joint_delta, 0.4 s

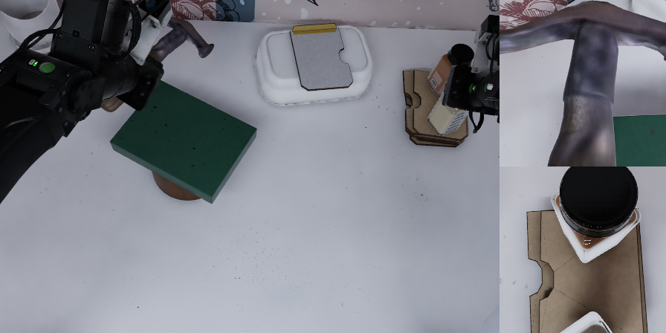R joints -10 109 91 -34 1 -1, 494 -389 156, 59 -9 -80, -15 -99 0, 42. L joints -20 98 93 -39 -3 15, 451 144 248, 68 -19 -71, -47 -85 -22, 31. Camera -12 4 833, 45 -3 -89, 1 -100 4

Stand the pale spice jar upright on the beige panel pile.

R492513515519507511458 L500500500500500500470
